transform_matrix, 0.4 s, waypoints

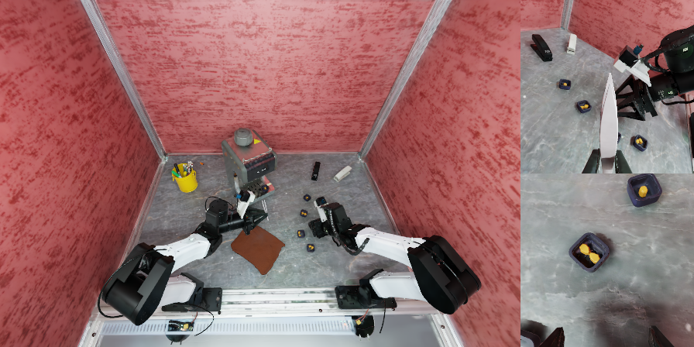R 278 -178 45, 60 21 -77, 35 -94 2, 54. L 248 55 175, 36 -91 -19, -84 -41 35, 8. Camera -139 79 870, 64 -2 -77, -2 -100 1
right matrix: 0.719 0.346 0.602 0.278 0.278 -0.938 0.208 -0.178 0.637 0.017 -0.771 0.045; gripper: 0.054
left matrix: 0.399 -0.842 0.363 0.248 -0.036 -0.410 -0.911 0.055 0.916 0.351 -0.194 0.175; gripper: 0.008

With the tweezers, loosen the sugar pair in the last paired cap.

right matrix: 0.355 0.873 0.335 0.323 0.634 -0.488 0.600 -0.163 0.688 -0.001 -0.726 0.051
left matrix: 0.400 -0.841 0.364 0.248 -0.036 -0.412 -0.911 0.055 0.916 0.351 -0.195 0.175; gripper: 0.000
